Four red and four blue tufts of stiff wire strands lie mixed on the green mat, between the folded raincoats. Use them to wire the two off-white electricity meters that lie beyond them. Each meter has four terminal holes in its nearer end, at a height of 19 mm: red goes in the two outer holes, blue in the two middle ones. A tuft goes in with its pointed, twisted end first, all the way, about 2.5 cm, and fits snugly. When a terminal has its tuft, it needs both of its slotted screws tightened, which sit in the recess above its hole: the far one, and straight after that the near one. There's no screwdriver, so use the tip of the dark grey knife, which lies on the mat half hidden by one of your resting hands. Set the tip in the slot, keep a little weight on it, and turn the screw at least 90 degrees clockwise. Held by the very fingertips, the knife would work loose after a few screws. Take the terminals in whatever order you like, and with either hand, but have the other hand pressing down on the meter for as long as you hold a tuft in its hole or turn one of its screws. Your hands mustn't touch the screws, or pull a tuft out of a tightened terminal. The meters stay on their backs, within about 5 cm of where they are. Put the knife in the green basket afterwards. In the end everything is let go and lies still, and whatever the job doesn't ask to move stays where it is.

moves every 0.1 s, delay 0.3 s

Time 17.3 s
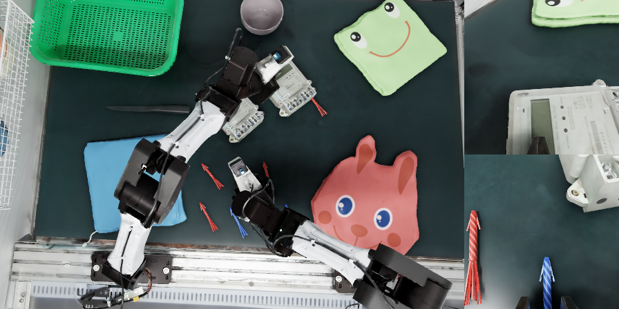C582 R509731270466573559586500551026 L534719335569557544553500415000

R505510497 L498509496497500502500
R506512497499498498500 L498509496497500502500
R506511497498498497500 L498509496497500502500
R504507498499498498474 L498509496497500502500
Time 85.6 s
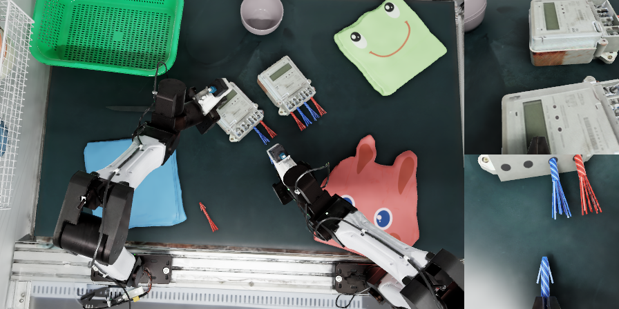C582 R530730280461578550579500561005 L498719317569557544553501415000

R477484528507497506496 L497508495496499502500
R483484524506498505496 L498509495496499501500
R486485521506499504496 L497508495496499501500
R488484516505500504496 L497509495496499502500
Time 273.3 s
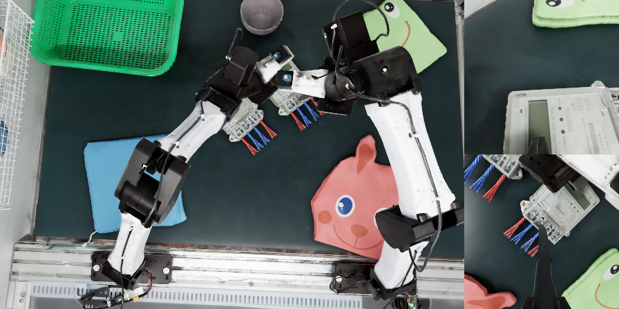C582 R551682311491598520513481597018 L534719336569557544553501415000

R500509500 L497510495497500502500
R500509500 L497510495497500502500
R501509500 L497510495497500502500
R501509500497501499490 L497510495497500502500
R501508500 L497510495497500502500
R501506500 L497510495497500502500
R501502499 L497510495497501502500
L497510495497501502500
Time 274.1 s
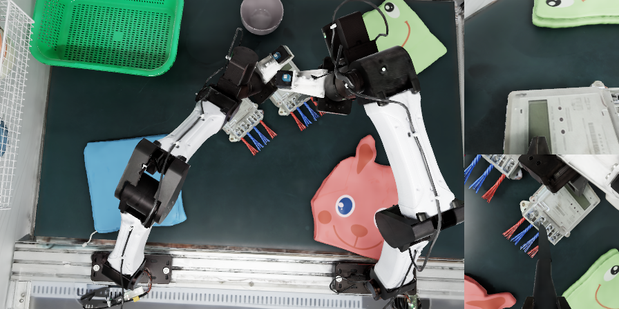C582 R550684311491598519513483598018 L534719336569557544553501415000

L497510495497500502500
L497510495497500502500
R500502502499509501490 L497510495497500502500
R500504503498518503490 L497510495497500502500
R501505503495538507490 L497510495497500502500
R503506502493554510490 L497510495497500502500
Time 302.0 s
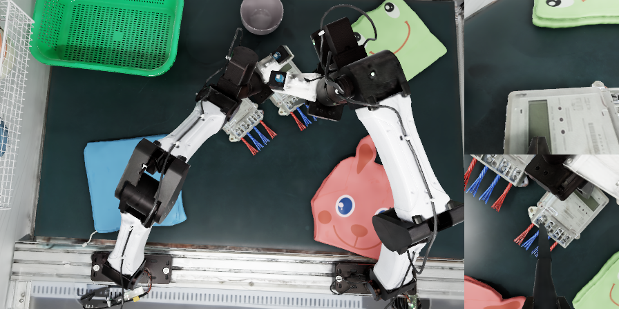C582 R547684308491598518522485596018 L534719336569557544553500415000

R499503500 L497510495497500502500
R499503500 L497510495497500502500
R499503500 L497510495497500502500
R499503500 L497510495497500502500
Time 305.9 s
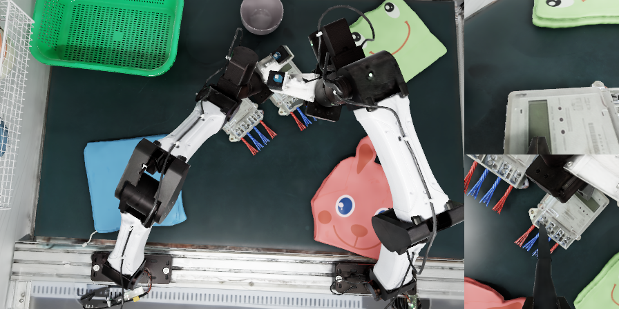C582 R546684308491598518523485596018 L534719336569557544553500415000

L497510495497501502500
L497510495497501502500
L497510495497500502500
L497510495497500502500
R501500499500492499490 L497510495497500502500
R501500500501484497490 L497510495497500502500
R501501501501486497490 L497510495497501502500
R500501502501490498490 L497510495497501502500
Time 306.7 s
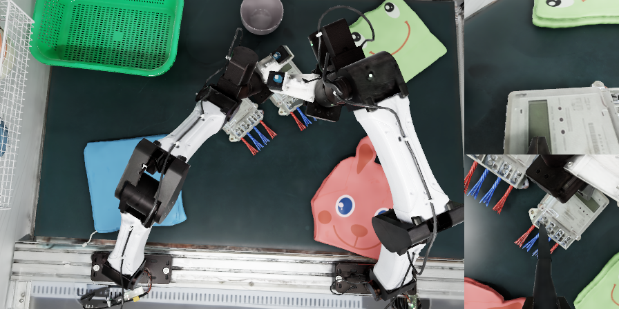C582 R546684308491598518522485596018 L534719336569557544553500415000

R500502502500495499490 L497510495497500502500
R501502502500497500490 L497510495497500502500
R501502502 L497510495497500502500
R500502502 L497510495497500502500
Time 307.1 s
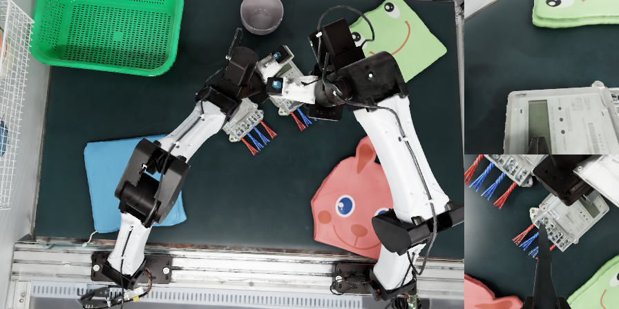C582 R546684308491598518511483598018 L534719336569557544553500415000

R501502502 L497510495497500502500
R501502502 L497510495497501502500
R501502502 L497510495497501502500
R500502502 L497510495497500502500
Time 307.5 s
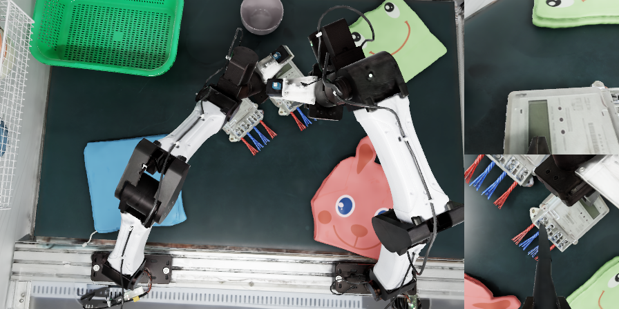C582 R546684308491598518510483598018 L534719336569557544553500415000

R500502502 L497510495497500502500
R500502501 L497510495497500502500
R500502501 L497510495497500502500
R499502501 L497510495497500502500
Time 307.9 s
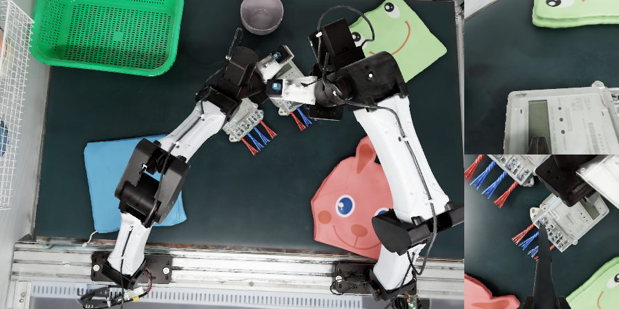C582 R546684308491598518509483598018 L534719336569557544553500415000

R499502500 L497510495497501502500
R499502500 L497510495497501502500
R499502500 L497510495497500502500
R500500499 L497510495497500502500
R500498499 L497510495497500502500
R500497499 L497510495497500502500
R500496499501500500490 L497510495497500502500
R500497499 L497510495497500502500
R501497499 L497510495497501502500
R501497499 L497510495497501502500
R502497498 L497510495497500502500
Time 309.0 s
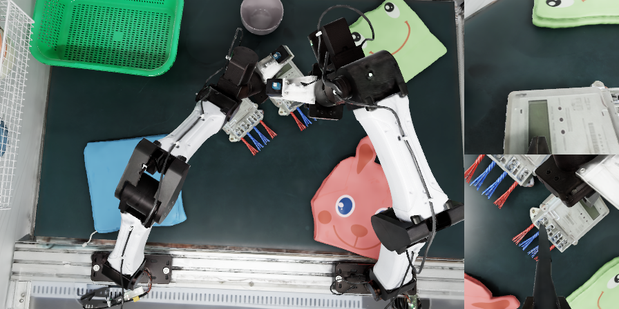C582 R546684308491598518509483598018 L534719336569557544553500415000

R502497498 L497510495497500502500
R502497498 L497510495497500502500
R501497498 L497510495497500502500
R501497499 L497510495497500502500
R501497500 L497510495497500502500
R501497500 L497510495497501502500
R501497500 L497510495497501502500
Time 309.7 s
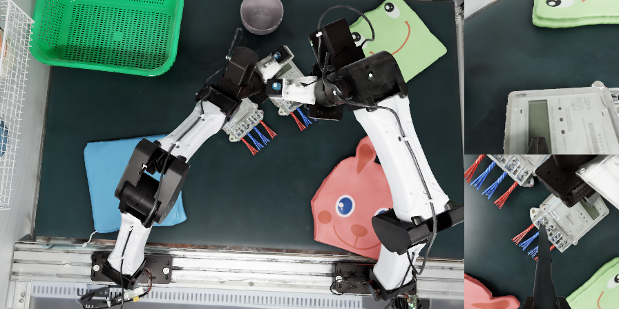C582 R546684308491598518509483598018 L534719336569557544553500415000

R501497500 L497510495497501502500
R501497500 L497510495497500502500
R500497500 L497510495497500502500
R501497500 L497510495497500502500
R501496500 L497510495497500502500
R502496500 L497510495497500502500
R501495500 L497510495497501502500
R501495500 L497510495497501502500
R501495499 L497510495497500502500
R501496501 L497510495497500502500
R501496501 L497510495497500502500
R501496501 L497510495497500502500
R500496502 L497510495497500502500
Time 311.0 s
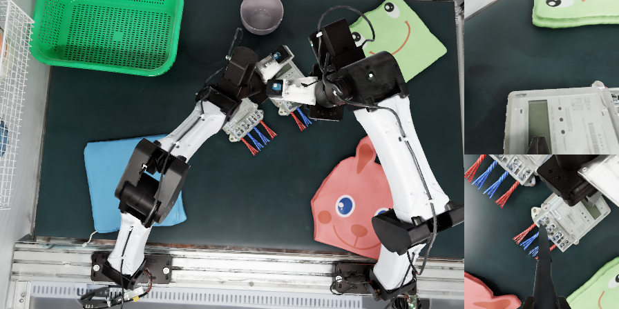C582 R546684307491598517509484598018 L534719336569557544553500415000

R500496502 L497510495497501502500
R500497502 L497510495497501502500
L497510495497500502500
L497510495497500502500
L497510495497500502500
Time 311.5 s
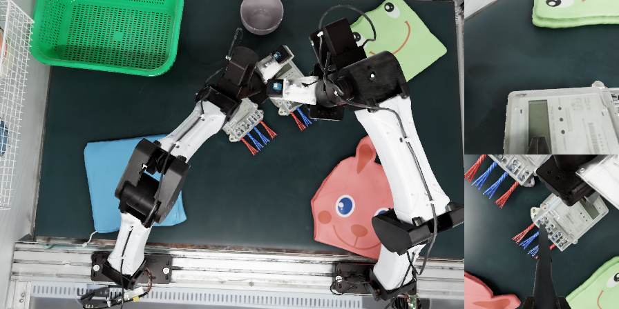C582 R546683308491598518509483598018 L534719336569557544553500415000

L497510495497500502500
L497510495497500502500
L497510495497501502500
R501501501 L497510495497501502500
R501503501 L497510495497500502500
R501505502 L497510495497500502500
R501507501498500499490 L497510495497500502500
R501507501 L497510495497500502500
R501506501 L497510495497500502500
R501506502 L497510495497501502500
R501507502 L497510495497501502500
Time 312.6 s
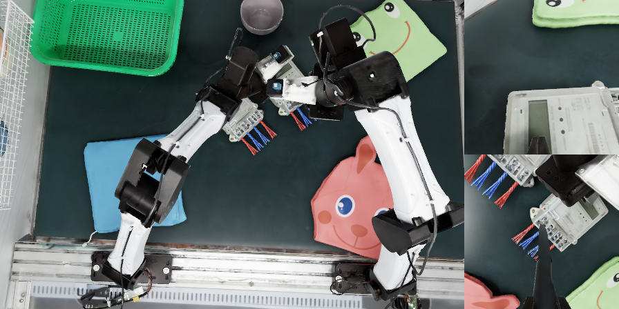C582 R546683308490598518509483598018 L534719336569557544553500415000

R501508501 L497510495497500502500
R501509501 L497510495497500502500
R501508501 L497510495497500502500
R501508501 L497510495497500502500
R500508501 L497510495497500502500
R500506500 L497510495497501502500
R500503500 L497510495497501502500
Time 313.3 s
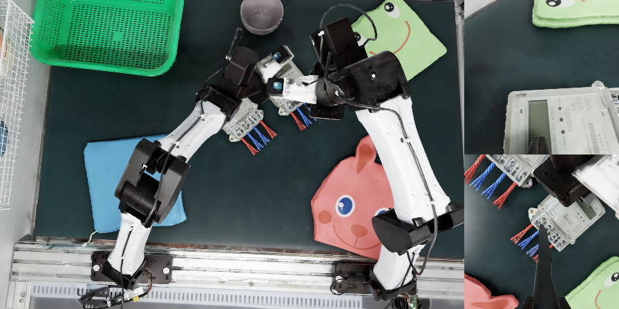C582 R546683308490598519509482598018 L534719336569557544553500415000

R500502500 L497510495497500502500
R500502500 L497510495497500502500
R500502500 L497510495497500502500
R500502500 L497510495497500502500
R500502500 L497510495497500502500
R500502500 L497510495497501502500
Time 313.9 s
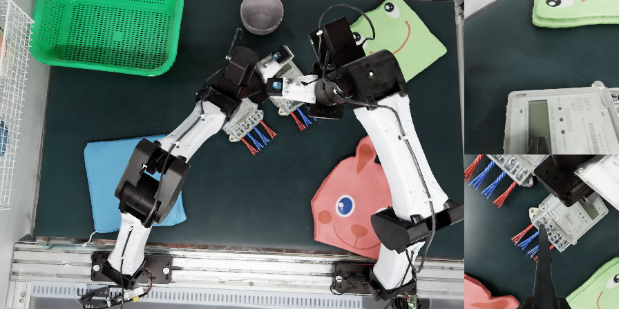C582 R546684308491598518509483598018 L534719336569557544553500415000

R500502499 L497510495497501502500
R500502499 L497510495497500502500
R500502499 L497510495497500502500
R501499499501500500490 L497510495497500502500
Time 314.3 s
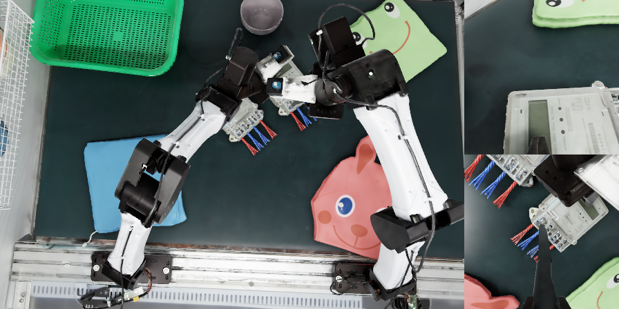C582 R546684308491598518509483598018 L534719336569557544553500415000

R501497498 L497510495497500502500
R501496497 L497510495497501502500
R501495497501500501490 L497510495497501502500
R501495497501504502490 L497510495497500502500
R500496497500508502490 L497510495497500502500
R500496497500512503490 L497510495497500502500
R500495497499514503490 L497510495497500502500
R500495497500511503490 L497510495497500502500
R500495497500508502490 L497510495497501502500
R500495497500505502490 L497510495497501502500
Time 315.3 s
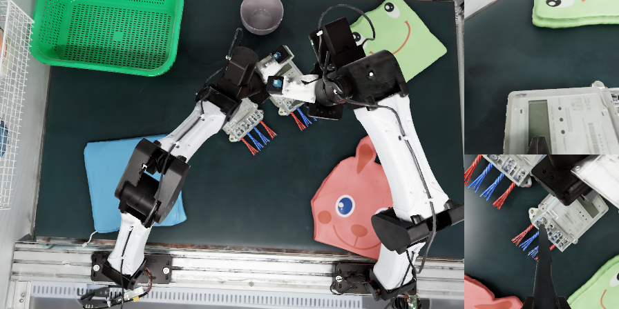C582 R546684308491598518516484597018 L534719336569557544553500415000

R500495497501503501490 L497510495497500502500
R500495497 L497510495497500502500
R500495497 L497510495497500502500
R500495497 L497510495497500502500
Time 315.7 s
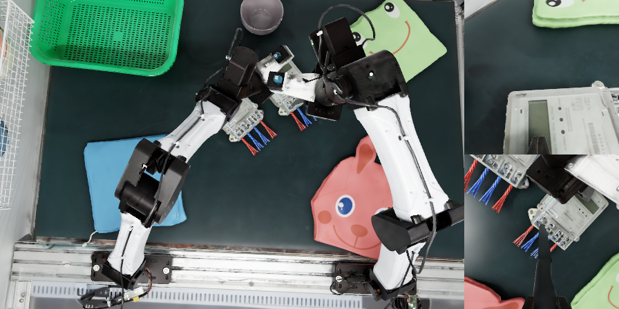C582 R546684308491598518521484597018 L534719336569557544553500415000

R500495497 L497510495497500502500
R500496498 L497510495497501502500
R500496498 L497510495497501502500
R501496498 L497510495497500502500
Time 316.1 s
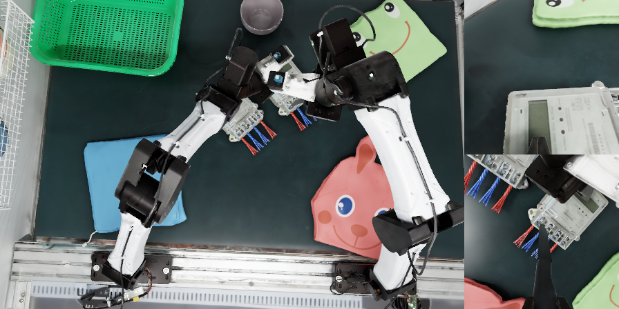C582 R547684308491598518523484596018 L534719336569557544553500415000

R501496499 L497510495497500502500
R501496499 L497510495497500502500
R500496499 L497510495497500502500
R500496499 L497510495497501502500
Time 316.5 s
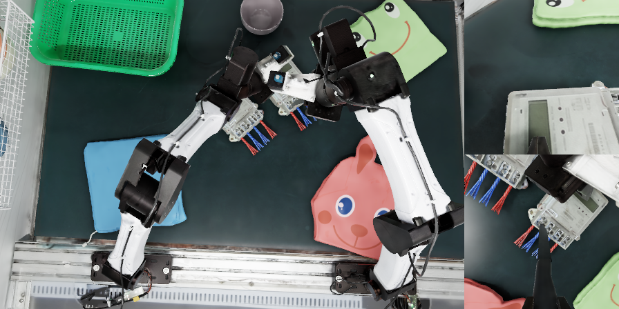C582 R547684308491598518523484596018 L534719336569557544553500415000

R500496500 L497510495497501502500
R500496501 L497510495497500502500
R499496502 L497510495497500502500
R499496503 L497510495497500502500
R499496503 L497510495497500502500
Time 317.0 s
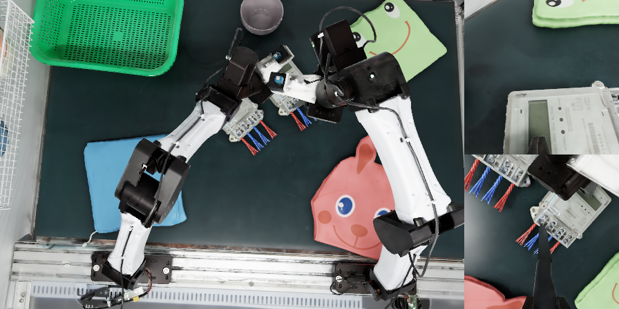C582 R547684307491598517523485596018 L534719336569557544553500415000

R499496503 L497510495497500502500
R499497503 L497510495497500502500
R499498502 L497510495497501502500
L497510495497501502500
L497510495497500502500
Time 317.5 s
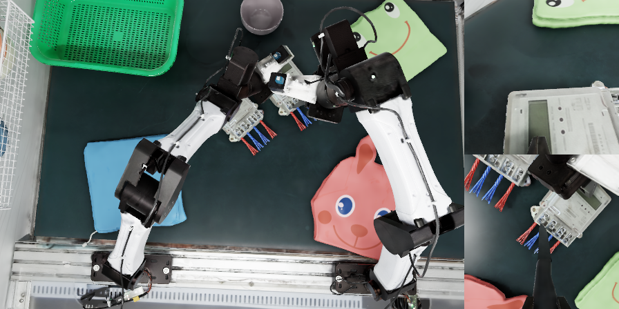C582 R547683307491598518523485596018 L534719336569557544553500415000

L497510495497500502500
L497510495497500502500
R500499500 L497510495497500502500
R499499500 L497510495497501502500
L497510495497501502500
L497510495497500502500
L497510495497500502500
L497510495497500502500
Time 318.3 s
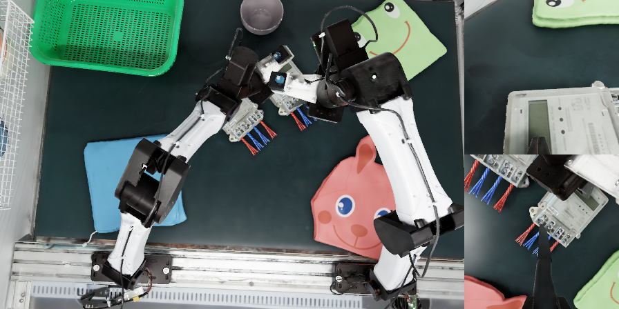C582 R547682307491598518523484596018 L534719336569557544553500415000

L497510495497500502500
L497510495497500502500
L497510495497500502500
L497510495497501502500
L497510495497501502500
L497510495497500502500
L497510495497500502500
L497510495497500502500
L497510495497500502500
L497510495497500502500
R499504501 L497510495497501502500
R498505501499500500490 L497510495497501502500
R498508501 L497510495497500502500
R498510501497500499490 L497510495497500502500
R498510501 L497510495497500502500
R498509501 L497510495497500502500
R499511501 L497510495497501502500
R499511500497500499490 L497510495497501502500
R499512500497500499490 L497510495497500502500
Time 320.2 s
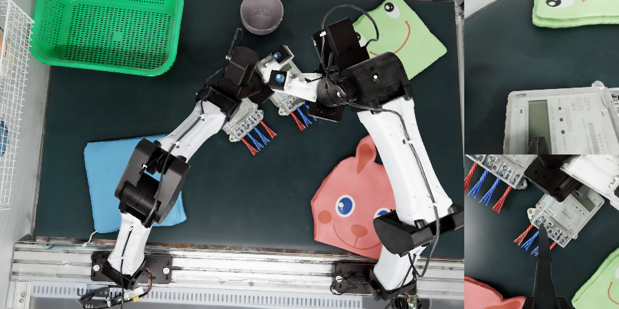C582 R547681308490598520523483596018 L534719336569557544553500415000

R499511500 L497510495497500502500
R499509499 L497510495497500502500
R500507499 L497510495497500502500
R500504498 L497510495497500502500
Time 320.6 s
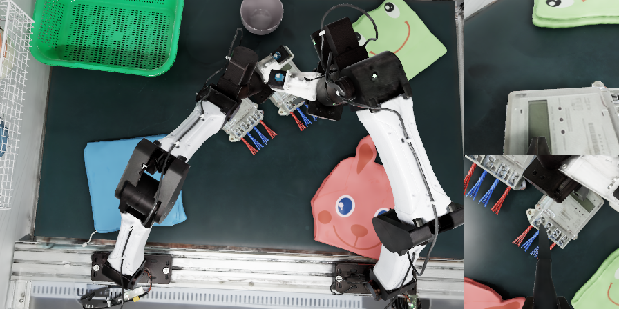C582 R547683308491598519523484596018 L534719336569557544553500415000

R500502499 L497510495497501502500
R500502499 L497510495497501502500
R500502499 L497510495497500502500
R500502499 L497510495497500502500
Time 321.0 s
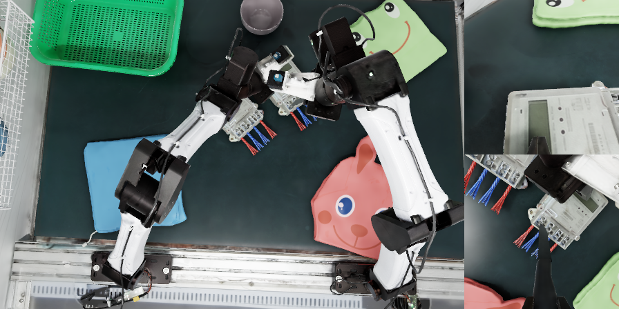C582 R547684308491598518523485596018 L534719336569557544553500415000

R500502499 L497510495497500502500
R500502499 L497510495497500502500
R500502499 L497510495497500502500
R499502499 L497510495497501502500
R500502499 L497510495497501502500
L497510495497500502500
R498501499502480496490 L497510495497500502500
R497501499504460493490 L497510495497500502500
